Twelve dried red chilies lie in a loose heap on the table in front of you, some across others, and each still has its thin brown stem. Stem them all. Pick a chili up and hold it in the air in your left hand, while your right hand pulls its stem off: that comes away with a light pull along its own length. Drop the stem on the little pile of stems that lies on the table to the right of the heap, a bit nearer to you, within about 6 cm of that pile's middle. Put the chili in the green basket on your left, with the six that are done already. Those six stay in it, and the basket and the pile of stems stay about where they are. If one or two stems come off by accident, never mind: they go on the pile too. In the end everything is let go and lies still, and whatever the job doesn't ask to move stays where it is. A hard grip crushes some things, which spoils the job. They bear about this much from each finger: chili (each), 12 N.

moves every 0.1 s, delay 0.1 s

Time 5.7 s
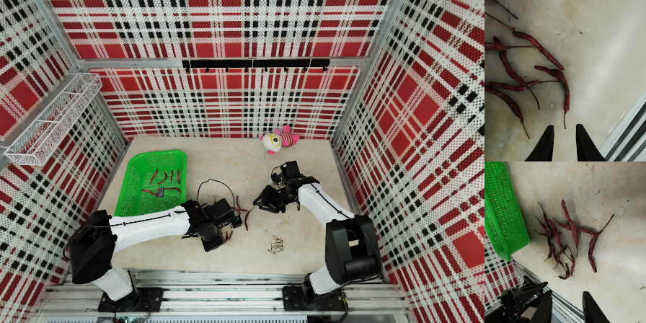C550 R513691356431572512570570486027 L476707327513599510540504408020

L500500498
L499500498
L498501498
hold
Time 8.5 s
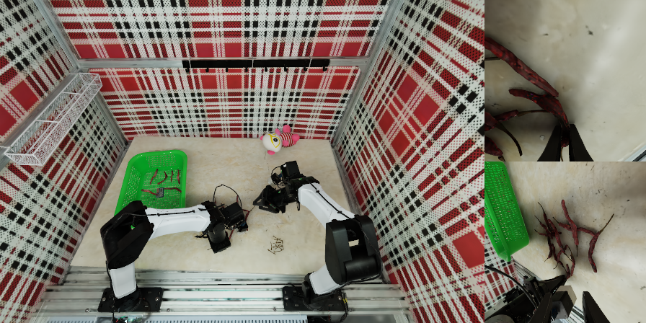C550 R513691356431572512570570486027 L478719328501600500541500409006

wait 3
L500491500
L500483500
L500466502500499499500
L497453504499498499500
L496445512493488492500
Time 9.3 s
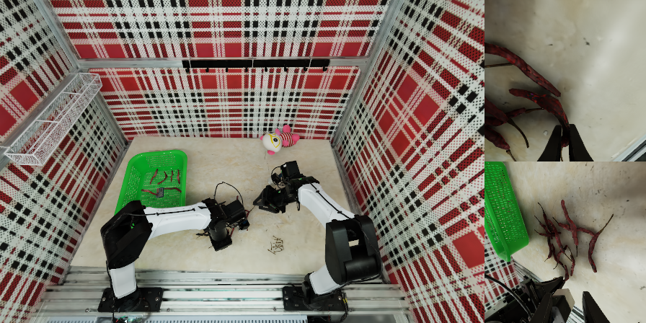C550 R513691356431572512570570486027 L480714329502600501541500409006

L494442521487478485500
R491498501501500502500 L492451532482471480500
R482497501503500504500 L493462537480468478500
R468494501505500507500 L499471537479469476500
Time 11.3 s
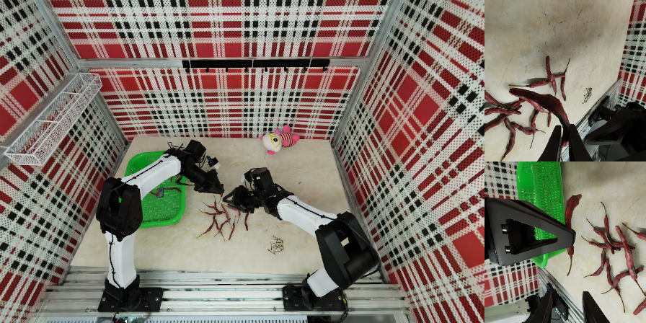C550 R484686357418553521553585497027 L480690370569571487570429488006

hold
hold
hold
R496503505492504501500
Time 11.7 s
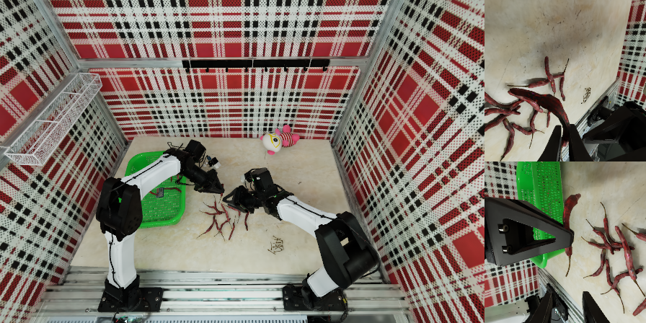C550 R484686357418552521553585498027 L480690371570570487569429488006

R491507509484508503500
R487509511484507502500
R484505513489504501500
R483497510496500501500
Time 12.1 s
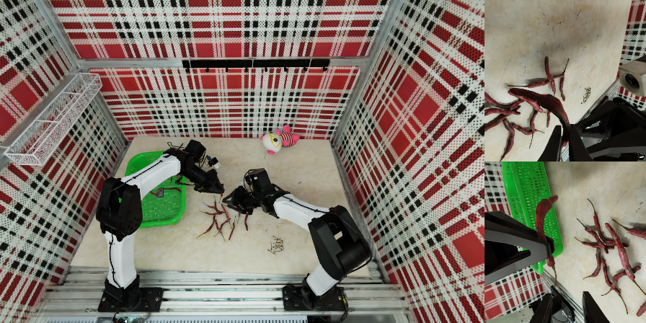C550 R483691359419555519553583483027 L480690371570570487569429488006

R484495506
R486497503499498501500
R488498502
R488497504500498501500
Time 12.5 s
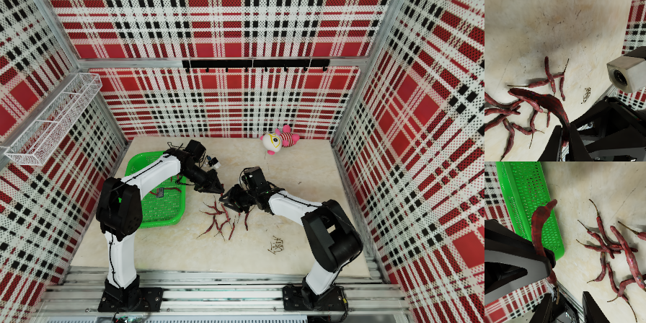C550 R479692360419556517553583480027 L480690371570570487569429488006

R488496504
R489494504
R491493503
R493492502
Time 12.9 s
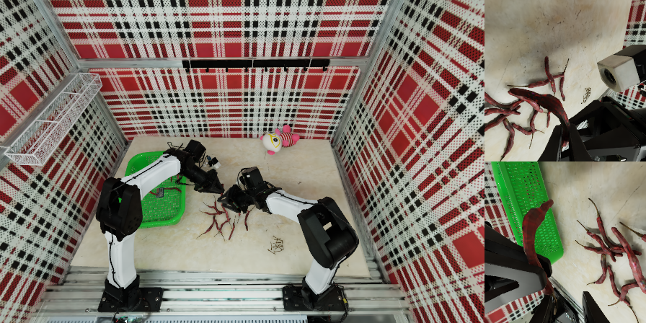C550 R478694360419556516553582479027 L480690371570570487569429488006

R493491503
R494492503
R494492503
R495493502
R497497500
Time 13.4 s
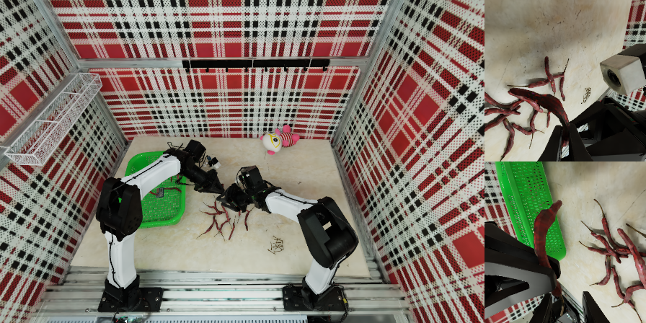C550 R477692361418555516552583481027 L480690371570570487569429488006

hold
hold
hold
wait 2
R500500500499499499479
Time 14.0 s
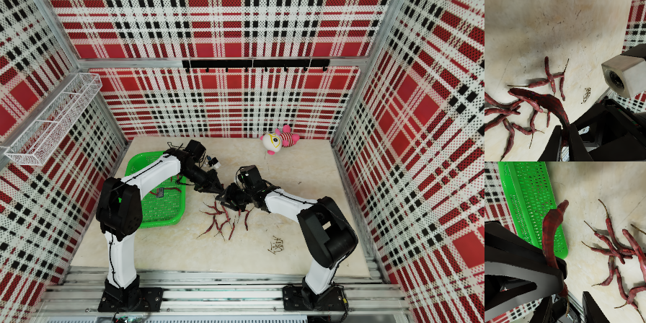C550 R476692361418555516552583481027 L480690371570570487569429488006

R500500499499499499479
R500500499500499499490
hold
hold
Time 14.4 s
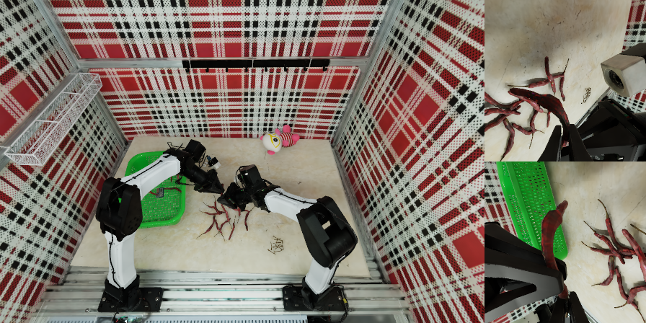C550 R476692361418556516553583481003 L480690371570570487569429488006

hold
hold
hold
hold
hold
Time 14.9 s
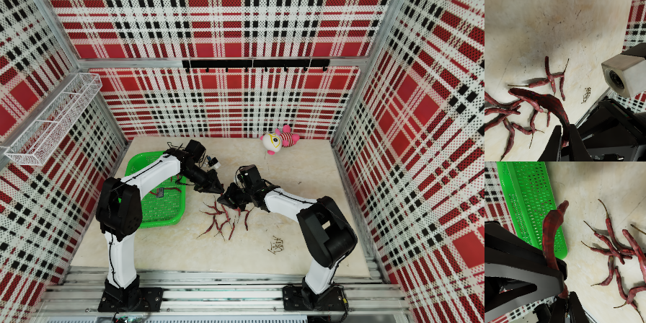C550 R476692361418556515553583482003 L480690371570570487569429488006

R500501498
R500501497
R500501495
R499502493
R499503490
R499503487
R508498486 L502499502
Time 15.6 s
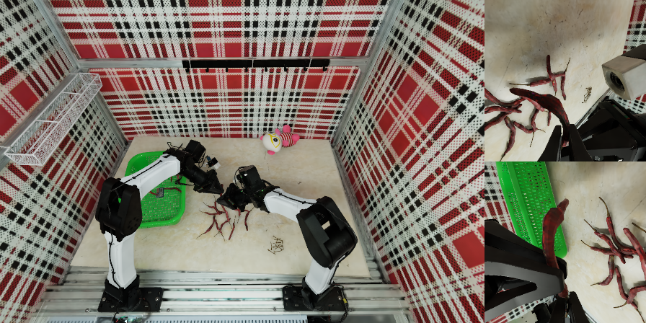C550 R475692360418556514554583483003 L480690370569571487570430488006

R518492488 L502499502
R535486488500501499500 L491496500501500502500
R548485485502498496500 L480493499501499505500
R562498475502493492500 L459490496502497512500
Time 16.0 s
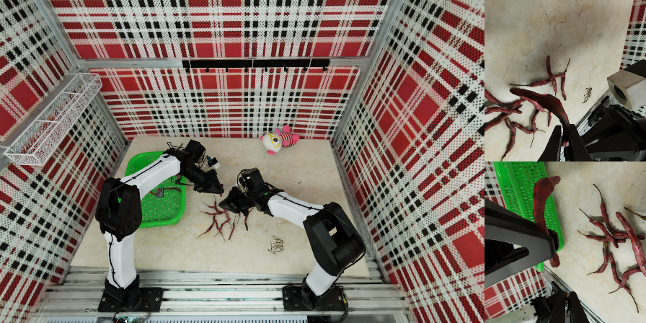C550 R480690356419557514555582482003 L479690370569571487570430488006

R568512464501489487500 L442489494502496517500
R572526453499486484500 L425493490502494523500
R573532448499484483500 L413500485500494527500
R571533446499483483500 L406508481499494530500
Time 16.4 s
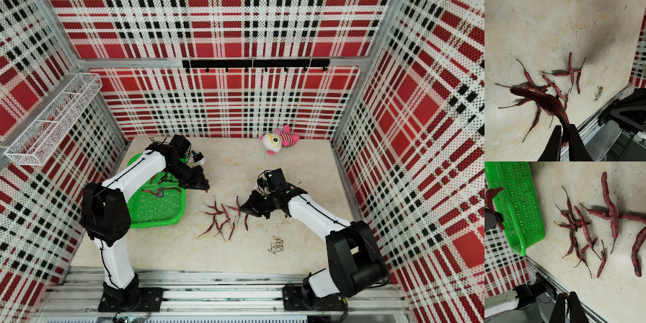C550 R504692347427567510566574490003 L459684371557582498581443489006

R568533446499482484500 L403513480497494531500
R558535450499483485500 L409528480497495531500
R551538454500484486500 L415541481497496531500
R539538461500486488500 L437556484497497526500
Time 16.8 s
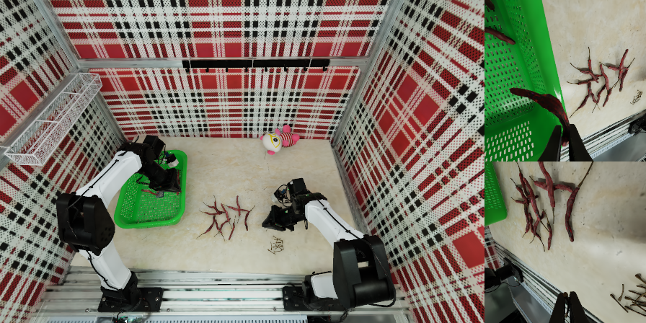C550 R521700337435576503576565498003 L435686368537593503593464496006

R531537469501488490500 L456564492499499521500
R521530479501491493500 L475559500501500514500
R515526485500494495500 L484553506503500509500
R509518491500497497500 L489541510503500505500
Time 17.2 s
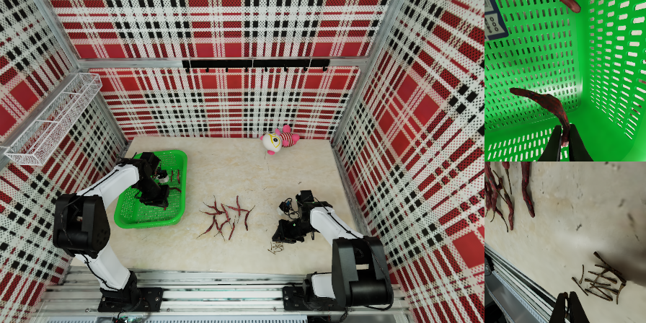C550 R529709329442581496581558507003 L422704362519598500598481498006

R506512494 L492537508501500503500
R505507495 L494527505
R504506495 L495520502498500503500
R504506494 L495514499497500503500
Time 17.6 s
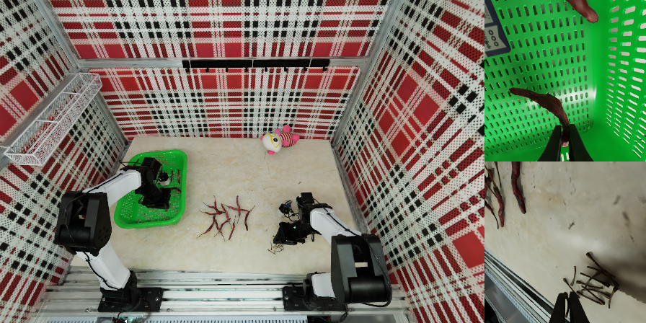C550 R530712328443582496581557510003 L421711365518598505598482497006

R504506494497502499500 L495514497496500502500
R503505495 L496514495495500502500
R502503497 L496514494494499502500
R501501498 L496512494495499502500
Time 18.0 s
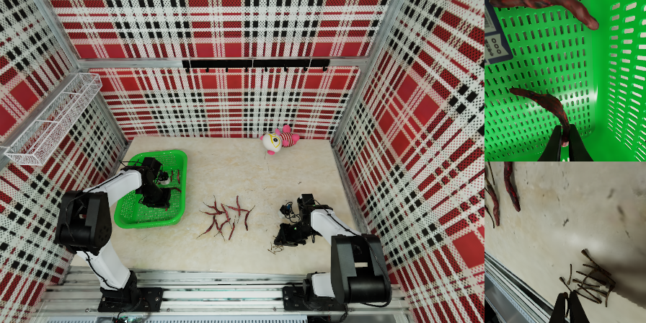C550 R531713327443582496582557509003 L420712366517598505599483497006

L497507495496499502500
L498503497
hold
hold
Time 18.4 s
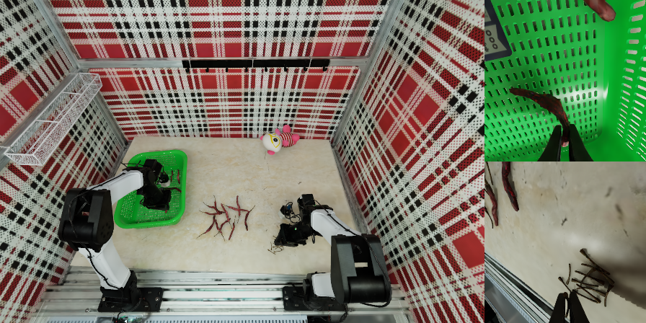C550 R531713327444582496582557508003 L420714365515599502599485497006

hold
hold
hold
hold
hold
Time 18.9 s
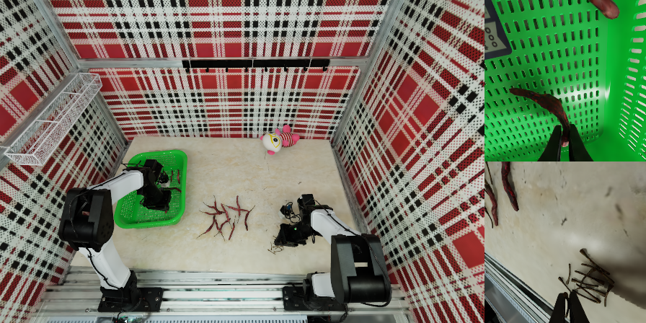C550 R531713327444582496582557508003 L419715364515599502599485498006

hold
L501498501
L501498501
L501498501
R500500500500500500524 L501498502501501499514
R500500500500500500524 L501498502501501499514
R500500500501499500514 L501499501501501499509
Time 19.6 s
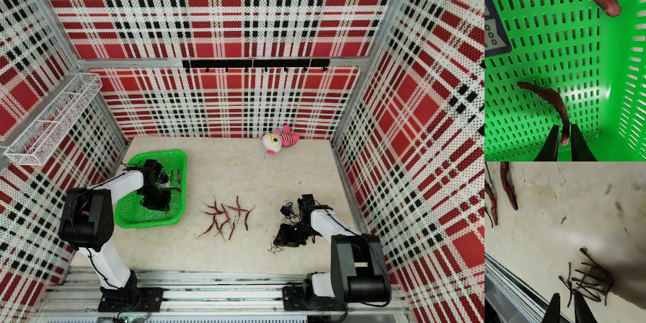C550 R531713327444582495582557507019 L419715364515599501599485498015

hold
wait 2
R499494501501501501500 L501489500501501500500
R499488501501502502500 L502478500501502500500
R497478505501504503500 L504460499502504501500
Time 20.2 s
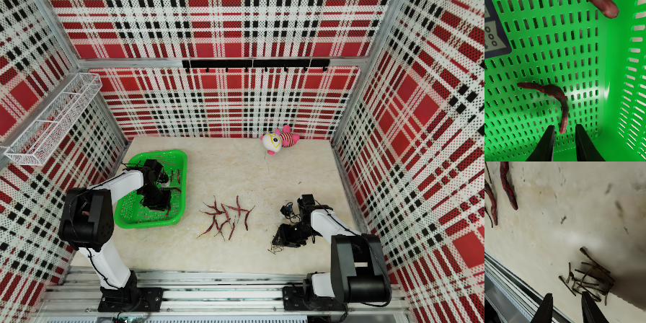C550 R531713327444582495582557507026 L420714364515599501599485498019

R495469510501505504500 L506444499503506501500
R491461522502507506500 L519433492503508502500
R487458530502508508500 L532430484502509503500
R483462536501510509500 L553451472500510504500
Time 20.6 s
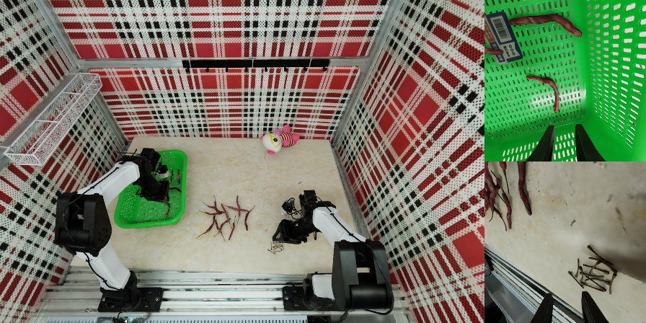C550 R531706330442582498581558504026 L423698367515599506599485492019

R479466540500511509500 L564472465499508504500
R478472541499510509500 L569492463498506505500
R477475542500509509500 L570500469500504505500
R479477541502509509500 L570503475503502505500
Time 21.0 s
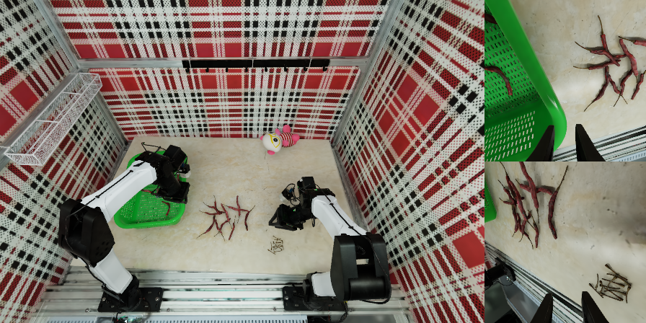C550 R527698340438578503578562495026 L446689357515599503596487476019

R480478539503508508500 L571506480504501504500
R482479535503507507500 L569516484504501504500
R484480533504506507500 L566524487504501504500
R486483527504504506500 L555532491505500504500
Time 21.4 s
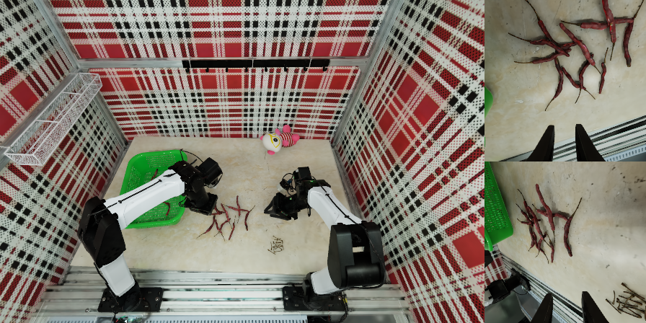C550 R523694350435575508574566488026 L470692347511599502594490467019

R487484523504503506500 L548536494506500503500
R489486517504501505500 L535535498506499501500
R490488513504500504500 L529533502505498500500
R491489511504500503500 L520527503504497500500
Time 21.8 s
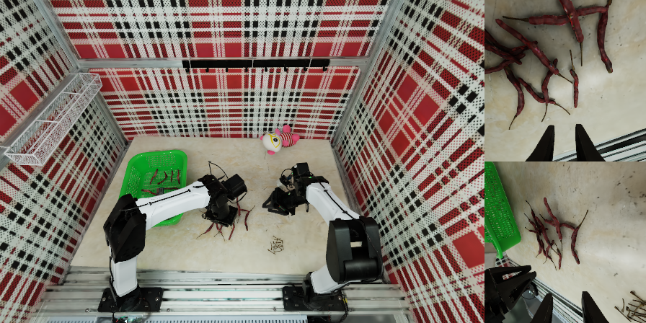C550 R522693354433574510572568485026 L485702342509600503593493463019

R492489510504499503500 L513525502503497501500
R492489510505499503500 L507518501503498502500
R493489510505499503500 L503512501503498502500
R494491508504499503500 L500509501502498502500
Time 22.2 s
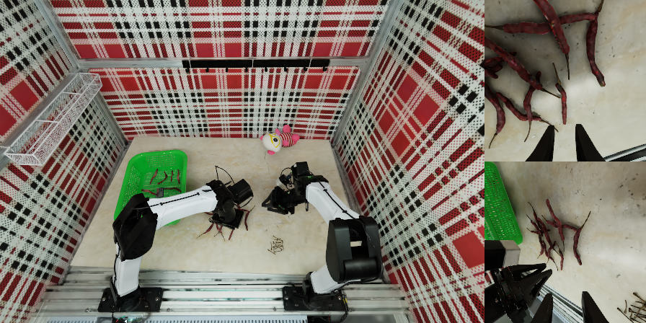C550 R521692355432573511571568485026 L490707343510599505593493464019

R496494505503499502500 L498508500502499502500
R498497503 L497508499501499503500
L497508499501499503500
L497507499
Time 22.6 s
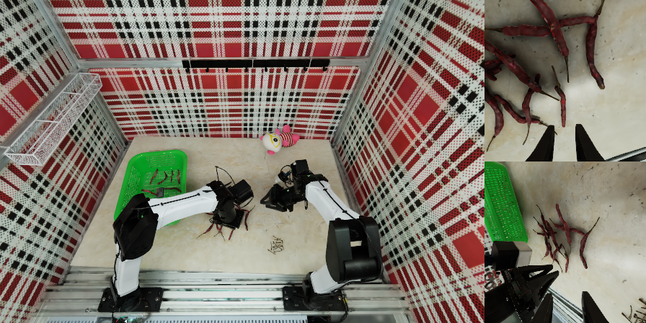C550 R520690356431571512570570488026 L490708343510599506593493464019

L498506499
L499503499
hold
hold
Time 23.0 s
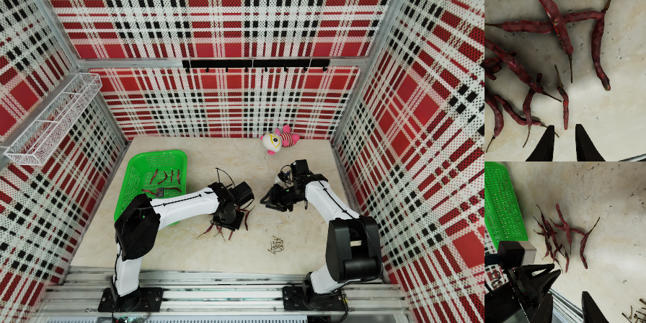C550 R520690356431571512570570488026 L489710343508599507594495465019

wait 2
L501505499499500501500
L501510498
L501516497497500503500
L501520497497500504500
L501520497497500504500
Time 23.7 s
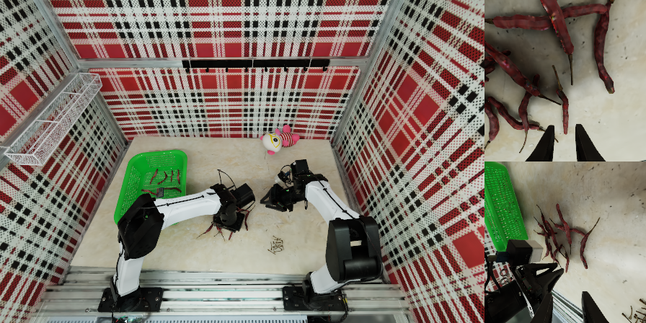C550 R520690356431571512570570488026 L489713342505600505594497465019

L502516499497500503500
L503509501
L503505502
L504500503
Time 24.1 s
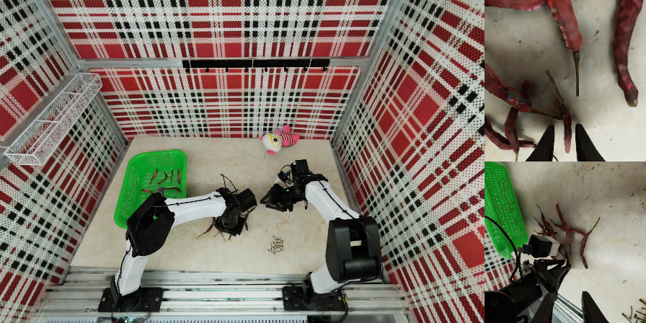C550 R520690356431571512570570488026 L489720341501600502594500465019

L504498503
L503498502
L503498502
L503498502
L503498502
L503498502
L503498502
L503498502
L502499501
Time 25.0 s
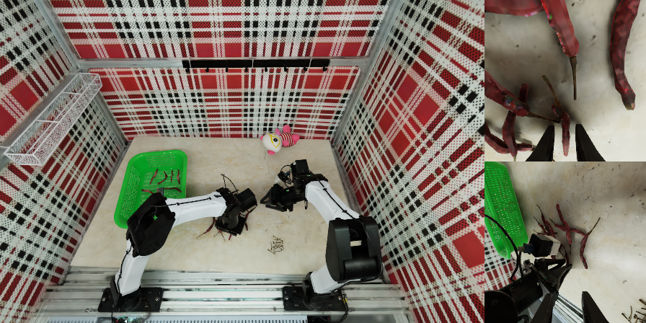C550 R520690356431571512570570488026 L490720342502600502594499465019

hold
hold
hold
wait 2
L499500499499500501487
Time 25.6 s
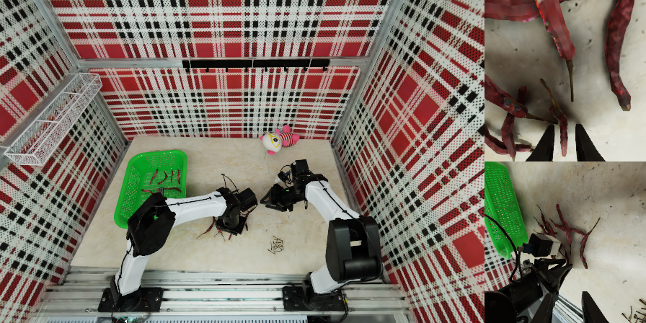C550 R520690356431571512570570488026 L490719342502600503594499465019

L499500499499500501487
L498500499499500501494
L498500499
L498500499
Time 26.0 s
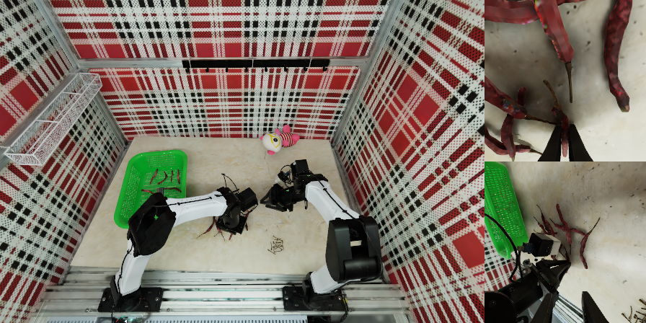C550 R520690356431571512570570488026 L490719342502600502594499465006

hold
L499500500500500501507
hold
hold
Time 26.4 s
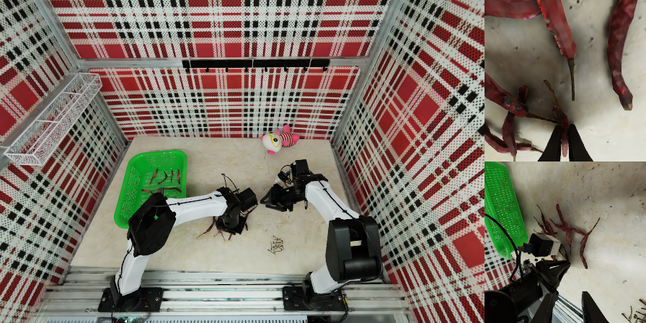C550 R520690356431571512570570488026 L490719342501600502594500465006

hold
hold
L501492500
L501485500
R490499501501498502500 L500472501499499494500
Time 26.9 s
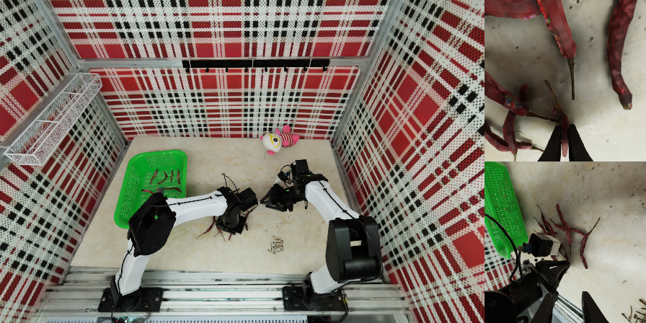C550 R520690356431571512570570488026 L490719342501600502594500465006

R479498503503496503500 L498462500497498488500
R461496505506493507500 L494452502494496477500
R449493509509491510500 L490443507493494467500
R441491512511490513500 L485445512492494461500
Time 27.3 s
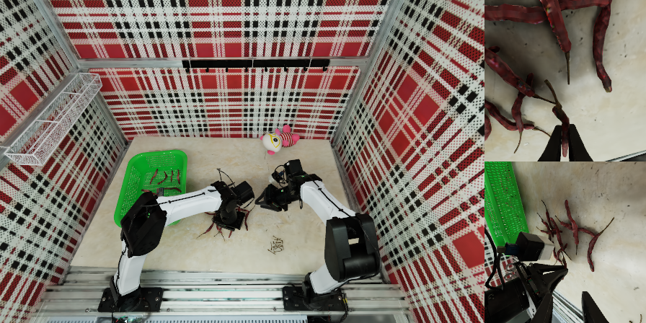C550 R512690356429570510569572495026 L489710342512599497594488469006

R439490514511490514500 L486450515491495458500
R444488515511492513500 L489460514492497459500
R450486515511493513500 L491466513493499461500
R461484514509495512500 L496471509496501466500
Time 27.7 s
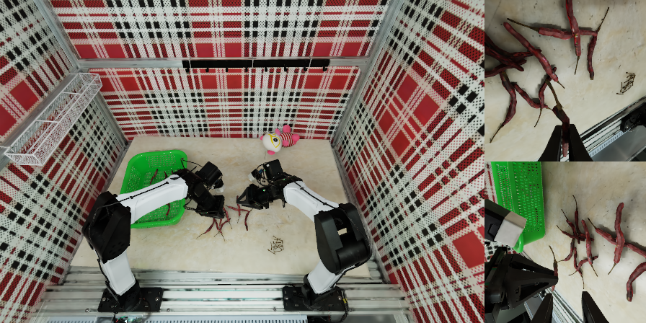C550 R495690358422562506562578509026 L480699348545589490587454484006

R469486512508496510500 L499473507499502471500
R481489509505498507500 L504476503502503479500
R488491506503499505500 L506479500504504485500
R494492504502500504500 L507482499505504489500
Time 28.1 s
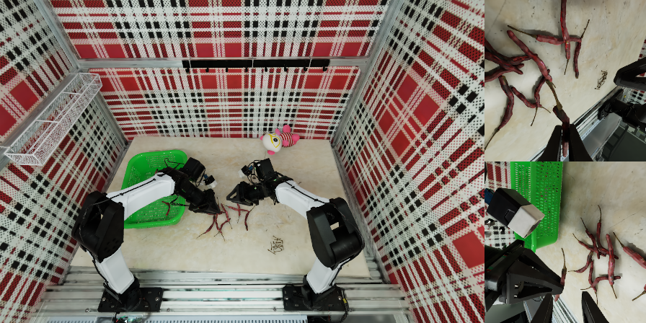C550 R487688361418556506557581516026 L477695351563576486576436491006

R495493503502500504500 L505485498505503492500
R496494502501500503500 L503486499505502493500
R496495501501499503500 L502487499505502494500
R497496500 L502489500504501495500
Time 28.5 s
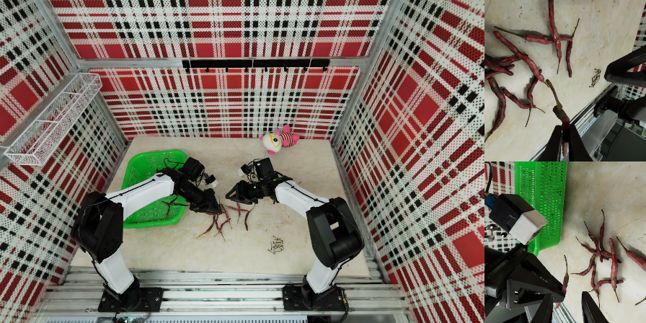C550 R486687362417555507555582517026 L478694351566573486573432489006

R498497500 L501493501503501497500
R498499500
hold
hold
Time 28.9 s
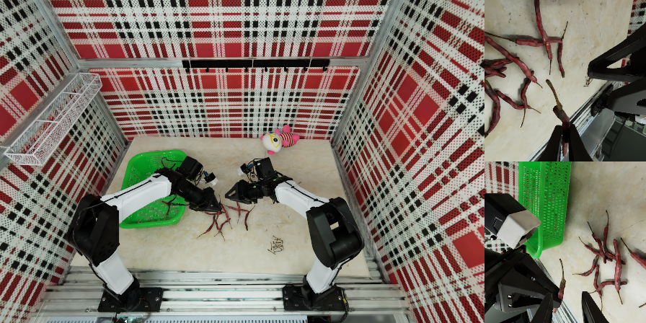C550 R485686362416553507554582518026 L479691351569571488570430485006

hold
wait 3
R494502502505495499500
R488505504509490499500
R484507504508489499500
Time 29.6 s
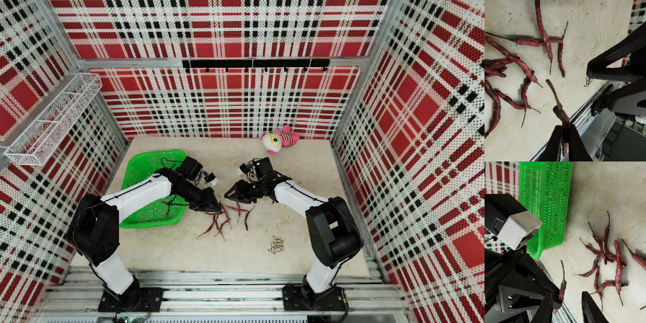C550 R484687362416553506553582520026 L478691351569571488570430485006

R484509501505491499500
R488509498502494499500
R490507497501495499500
R492505498500496499500
